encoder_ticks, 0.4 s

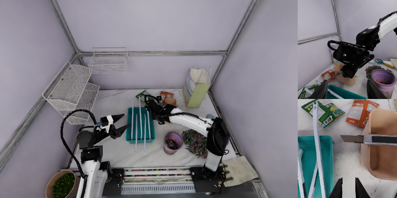R joints 50 105 88 -46 33 42, 345 -25 167, 64 -5 -77, -2 -100 5, 20. L joints 8 30 23 28 67 -10, 192 170 336, 48 -87 13, -85 -49 -16, 56. Camera -127 53 877, 65 -1 -76, -2 -100 0
2615,3243,3044,1525,2424,2525,20,2138,2384,2305,2366,2810,1935,56

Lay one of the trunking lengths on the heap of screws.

2651,3456,3379,1286,2288,2573,20,2064,2399,2361,2439,2832,1870,56
